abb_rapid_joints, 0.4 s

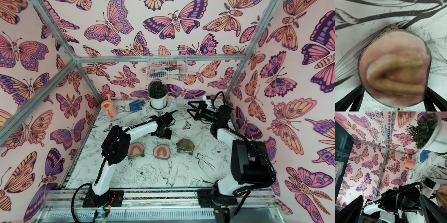R joints -3 95 50 54 -64 85, 411 -175 277, 48 87 7, 24 -6 -97, 95. L joints -42 131 102 -50 -8 -28, 372 -4 15, 22 -4 -97, -23 -97 -2, 95. Camera -49 -48 798, 64 0 -77, -1 -100 -1
T_ROB_R: MoveAbsJ [-2.9,94.7,50.4,53.6,-64.0,84.6], vmax, fine, tool0;
T_ROB_R: g_MoveTo 95.4;
T_ROB_L: MoveAbsJ [-42.2,130.8,101.6,-49.7,-7.6,-27.7], vmax, fine, tool0;
T_ROB_L: g_MoveTo 94.6;

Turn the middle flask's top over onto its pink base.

T_ROB_L: MoveAbsJ [-40.4,134.2,109.4,-52.0,-7.0,-26.0], vmax, fine, tool0;
T_ROB_L: g_MoveTo 95.4;
